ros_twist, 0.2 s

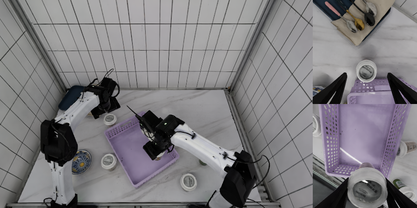R 224 -62 165, 15 15 -98, 65 -76 -2, 71. L 463 211 131, 33 18 -93, 52 -85 2, 92. Camera -116 -62 889, 64 0 -77, 0 -100 0

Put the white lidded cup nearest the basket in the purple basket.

right_twist: {linear: {x: -0.110, y: 0.168, z: -0.001}, angular: {x: -0.01, y: 0.00, z: 0.25}}
right_gripper: {position: 0.066}
left_twist: {linear: {x: 0.002, y: 0.000, z: 0.003}, angular: {x: 0.01, y: -0.01, z: 0.02}}
left_gripper: {position: 0.092}
